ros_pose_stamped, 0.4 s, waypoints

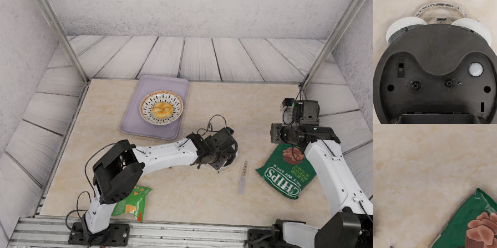R 335 -315 181, 56 -1 -83, 0 -100 1, 45. L 285 -99 76, 37 -29 -88, -62 -78 -1, 55. Camera -96 -1 867, 55 3 -83, 4 -100 0
right_pose: {position: {x: 0.3353, y: -0.3154, z: 0.1813}, orientation: {x: 0.956, y: 0.000, z: 0.293, w: 0.003}}
right_gripper: {position: 0.0449}
left_pose: {position: {x: 0.2852, y: -0.0992, z: 0.0758}, orientation: {x: 0.915, y: -0.322, z: 0.232, w: 0.077}}
left_gripper: {position: 0.0550}

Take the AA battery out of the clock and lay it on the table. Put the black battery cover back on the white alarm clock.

right_pose: {position: {x: 0.3353, y: -0.3152, z: 0.1812}, orientation: {x: 0.956, y: -0.001, z: 0.293, w: 0.004}}
right_gripper: {position: 0.0448}
left_pose: {position: {x: 0.2800, y: -0.0935, z: 0.0582}, orientation: {x: 0.916, y: -0.323, z: 0.225, w: 0.073}}
left_gripper: {position: 0.0449}
